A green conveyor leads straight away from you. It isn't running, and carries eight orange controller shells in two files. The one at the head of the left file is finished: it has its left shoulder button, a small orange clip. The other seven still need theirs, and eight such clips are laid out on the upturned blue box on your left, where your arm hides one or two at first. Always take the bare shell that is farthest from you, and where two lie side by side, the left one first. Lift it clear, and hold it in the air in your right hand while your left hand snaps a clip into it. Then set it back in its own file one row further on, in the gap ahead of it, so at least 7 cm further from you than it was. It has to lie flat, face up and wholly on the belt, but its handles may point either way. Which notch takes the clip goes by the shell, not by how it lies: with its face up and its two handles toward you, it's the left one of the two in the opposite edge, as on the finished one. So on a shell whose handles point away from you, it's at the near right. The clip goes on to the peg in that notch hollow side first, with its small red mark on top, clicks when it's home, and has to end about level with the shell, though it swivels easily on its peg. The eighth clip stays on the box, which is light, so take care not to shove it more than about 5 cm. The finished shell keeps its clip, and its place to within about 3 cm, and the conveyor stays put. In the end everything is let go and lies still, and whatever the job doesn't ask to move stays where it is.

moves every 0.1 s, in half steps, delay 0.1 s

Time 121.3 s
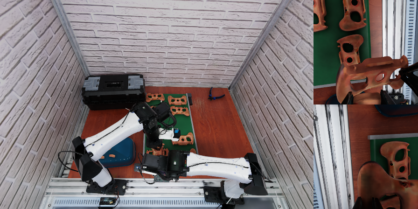C552 R509685298479596519502481598013 L513669319527595485497485401030

L567518517506490494490
L549526520504488493490
L536532522503490490490
L518530516502492492490
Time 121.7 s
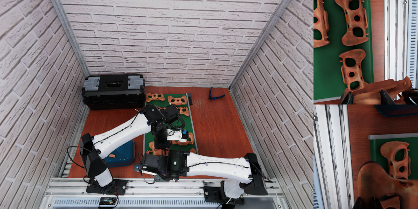C552 R509685298479596519502481598013 L521673320530594487499487401030

L511522513501494491490
L509502512503494490490
L508490510503496490490
L505484508503496490490
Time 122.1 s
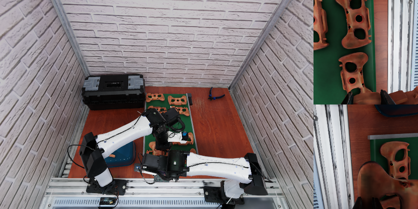C552 R509685298479596519502481598013 L522677320531594487499486401030

L502484504502496492490
L500486504501496494490
L500486504500496496490
L500490504500496496490
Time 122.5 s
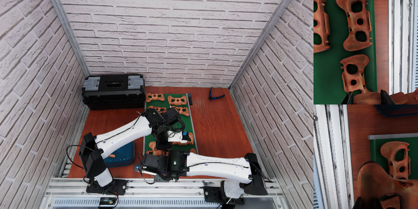C552 R509685298479596519502481598013 L522676320533594487499487401030

L500492504
L501494503
hold
hold
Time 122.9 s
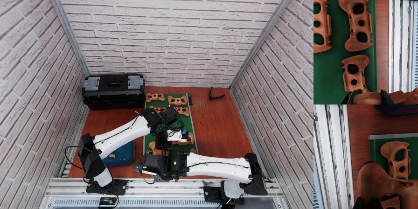C552 R509685298479596519502481598013 L522675321534593488500487401030

hold
L499502502502500501490
L496502502502502504490
L488504500503502507490
L481508500503502511490
L474510501503502514490
L469512500504502516490
L465512500505502519490
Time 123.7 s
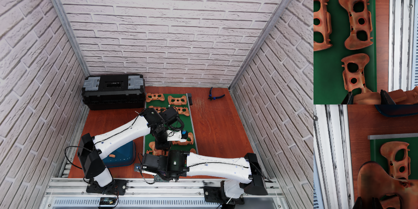C552 R509685298479596519502481598013 L521676321532594488501487401030

L462512500505504519490
R516500505501504494490 L454516495502504524490
R530502509502508489490 L444520492498502529490
R546502514503512483490 L431524486495502535490
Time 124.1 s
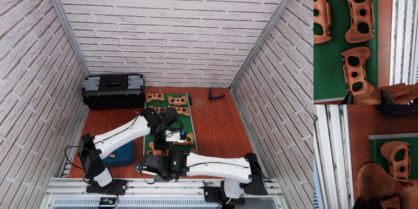C552 R509685298479596519502481598013 L519676321528595489501488401030

R562502517505516477490 L414528480492500544490
R580500523508520472490 L396530472488500551490
R597500526509524466490 L376534465484500561490
R593500524508522467490 L385532465485500556490
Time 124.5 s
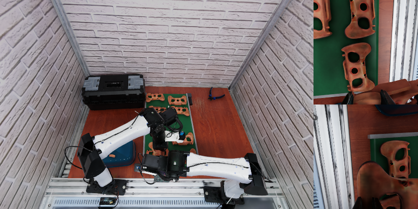C552 R509685298480596520503481598013 L517677321526596489502489401030

R591500523508522467490 L388530465485502556490
R590500525508522467490 L388530465485502556490
R592500526508522467490 L388530465485502556490
R592500526508522467490 L388530465485502556490
R590500525508522467490 L389530463485502556490
R590500525508522467490 L389530463485502556490
R592500526508522467490 L388530465485500556490
R590500525508522467490 L388530465485500556490
R592500526508522467490 L389530463485502556490
R579500520508518472490 L405526468493500547490
R567500517507516476490 L421522473499498539490
R554500514505512480490 L434518478508496533490
R541498513505510484490 L449516483515496525490
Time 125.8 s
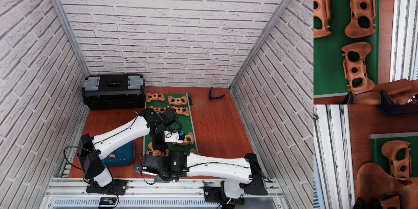C552 R509685297480596519502481598013 L516677321525596492503491400030

R530498511505508489490 L466512491518494516490
R518500509501504494490 L478510498522494511490
R509500505502502497490 L495508501523494505490
R496500502501498503490 L510504506525494497490
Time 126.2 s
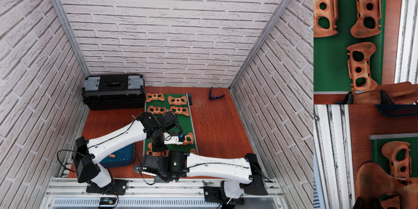C552 R509684297479596519502481598013 L516677321527596501505500400030

L506504509520494498490
R500502504 L503504507512496500490
R500502507 L503504507508498502514
R500502507 L505504508508500502513
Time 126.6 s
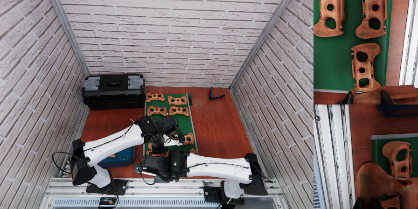C552 R509684297479596519502481598013 L516677320527596508507506400030

R500502507 L505504508506500501511
R503502507 L502504504505500503500
R504502505 L501506503
R503502502 L500506500
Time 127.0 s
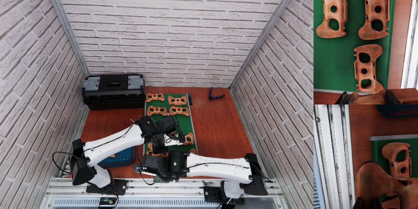C552 R508685297479596519502481598013 L517677321528596510508509401042

L500500500
L500492500497502501500
L493476503495496501500
L484458507490492501500
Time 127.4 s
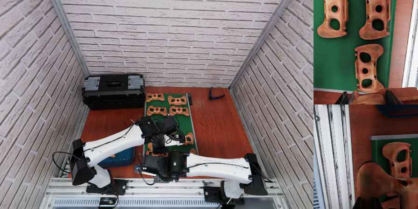C552 R508685297479596519502481598013 L517676321527596511508510401042

L462452509485480505500
L436458513480470506500
L403486506474456512500
L384504498472448511500
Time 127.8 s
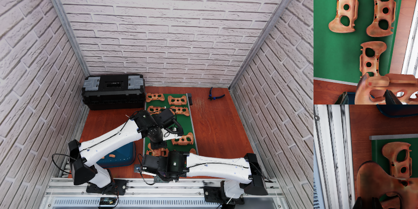C552 R508685297479596519502481598013 L512669325526596511518507402042

L369522484473442509500
L362538472474440508500
R499498513502506501490 L364548469474440508500
R497500524501512503490 L372550471474440508500
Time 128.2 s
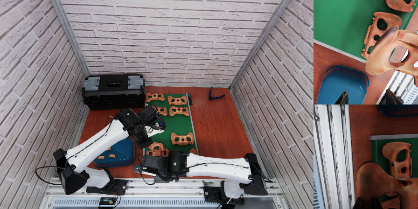C552 R509685297479596519502481598013 L489674324518598508551498414042

R491504553502528508490 L377552475475440506500
R485508575503540511490 L378552473475442506500
R477514603502556515490 L386554473476442504500
R471520621503564518490 L393554472476444504500
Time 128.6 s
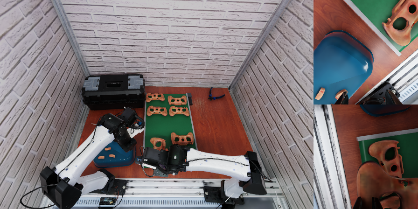C552 R509685308479595523518481596013 L469683323512599504578494438042

R462520631504572521490 L406558473476448504500
R456514637506574525490 L417560478476450504500
R454508638508576529490 L438556483480456502500
R455508639508576529490 L450550490485462502500
